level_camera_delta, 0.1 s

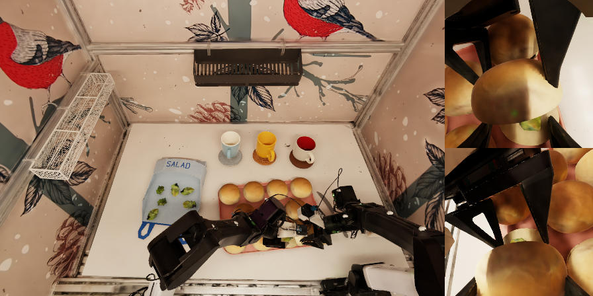R 255 835 282, -78 63 0, 16 20 97, 69. L 207 852 285, 66 74 12, -10 25 -96, 62. Camera 897, -1 79 61, 100 1 0

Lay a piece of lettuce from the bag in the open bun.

R502502500498502496498 L489493496499501501501
